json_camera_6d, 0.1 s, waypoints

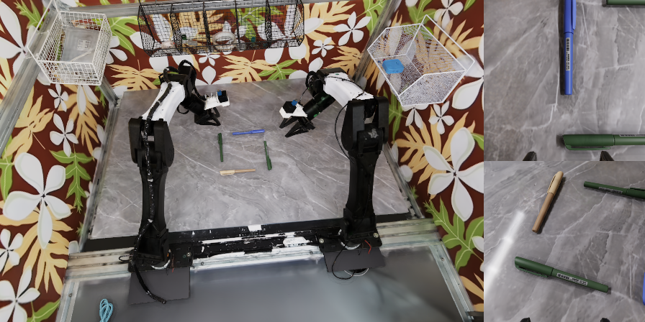R 158 -110 914, -70 58 41, -38 -80 47, 42. L -96 -160 974, 61 34 71, 10 86 -50, 37. Camera 857, -2 -51 -86
{"right": {"position": [0.158, -0.110, 0.914], "rotation": [-0.599, -0.175, -0.782, -0.381, -0.797, 0.470], "gripper": 0.042}, "left": {"position": [-0.096, -0.160, 0.974], "rotation": [0.783, -0.382, -0.491, 0.104, 0.859, -0.502], "gripper": 0.037}}

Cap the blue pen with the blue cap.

{"right": {"position": [0.158, -0.110, 0.913], "rotation": [-0.608, -0.178, -0.774, -0.376, -0.794, 0.478], "gripper": 0.043}, "left": {"position": [-0.094, -0.161, 0.970], "rotation": [0.772, -0.373, -0.515, 0.085, 0.863, -0.497], "gripper": 0.037}}
